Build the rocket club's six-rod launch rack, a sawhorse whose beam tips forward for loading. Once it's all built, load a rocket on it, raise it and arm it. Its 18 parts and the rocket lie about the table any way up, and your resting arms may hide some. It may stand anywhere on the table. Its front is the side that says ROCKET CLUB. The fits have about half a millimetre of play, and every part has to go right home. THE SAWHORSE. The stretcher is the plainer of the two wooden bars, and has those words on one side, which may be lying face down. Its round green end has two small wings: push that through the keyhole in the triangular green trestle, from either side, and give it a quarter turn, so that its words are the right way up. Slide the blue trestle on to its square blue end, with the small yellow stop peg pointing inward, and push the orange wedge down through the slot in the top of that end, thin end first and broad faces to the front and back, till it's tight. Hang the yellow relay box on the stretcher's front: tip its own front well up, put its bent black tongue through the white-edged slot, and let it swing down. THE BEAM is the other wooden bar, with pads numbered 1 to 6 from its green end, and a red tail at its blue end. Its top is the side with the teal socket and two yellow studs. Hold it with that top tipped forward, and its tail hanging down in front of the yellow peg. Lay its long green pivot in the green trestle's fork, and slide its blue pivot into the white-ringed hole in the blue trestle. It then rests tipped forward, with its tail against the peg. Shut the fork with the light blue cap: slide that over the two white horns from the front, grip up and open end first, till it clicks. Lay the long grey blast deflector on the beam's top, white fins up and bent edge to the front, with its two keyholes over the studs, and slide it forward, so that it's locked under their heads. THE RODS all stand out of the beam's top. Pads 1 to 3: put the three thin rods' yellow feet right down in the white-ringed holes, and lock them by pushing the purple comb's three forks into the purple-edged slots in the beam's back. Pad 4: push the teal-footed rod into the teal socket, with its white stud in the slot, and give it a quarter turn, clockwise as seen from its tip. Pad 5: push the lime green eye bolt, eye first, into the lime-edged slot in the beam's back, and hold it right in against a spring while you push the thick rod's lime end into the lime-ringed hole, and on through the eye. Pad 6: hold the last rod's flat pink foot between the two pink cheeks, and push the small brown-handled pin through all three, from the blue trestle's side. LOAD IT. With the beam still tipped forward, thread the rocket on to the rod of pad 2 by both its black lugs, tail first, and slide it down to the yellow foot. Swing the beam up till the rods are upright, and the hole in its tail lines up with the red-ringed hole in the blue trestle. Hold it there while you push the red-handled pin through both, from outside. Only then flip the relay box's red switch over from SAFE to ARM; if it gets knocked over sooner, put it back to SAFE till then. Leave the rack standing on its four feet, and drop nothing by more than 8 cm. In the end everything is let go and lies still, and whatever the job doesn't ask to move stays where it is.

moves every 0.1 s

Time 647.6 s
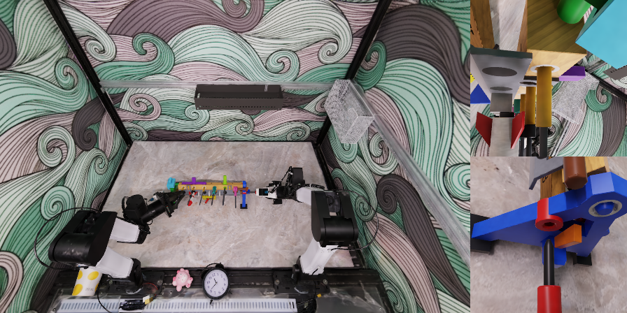C549 R531701374424556533499449586013 L447686364574513566474414545018

hold
hold
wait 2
L500499500497500499500
L500497501495500499500
L499495502493500499492
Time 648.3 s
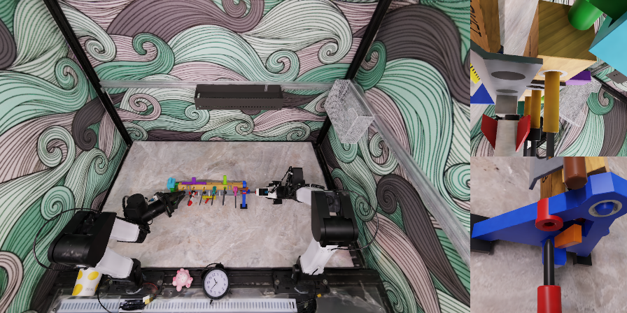C549 R531701374424556533499449586013 L447687364574515566475416547018

L499493502492500499492
L499495501490499499494
L498498500489499499500
L498495502488499499500
L498492504488499499500
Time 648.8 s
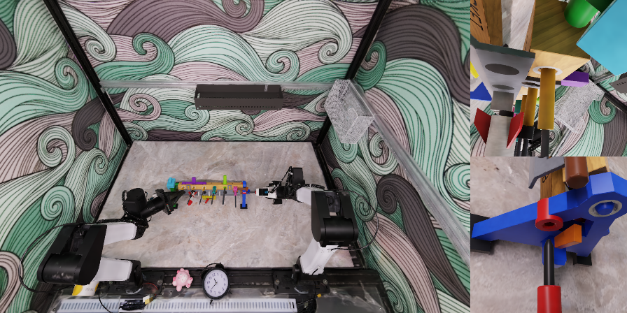C549 R531701374424556533499449586013 L447685365574522564475421556006

L498492505486499499500
L498493504486499499500
L498494504485499499500
L498494503485499499500
L498493503485499499500
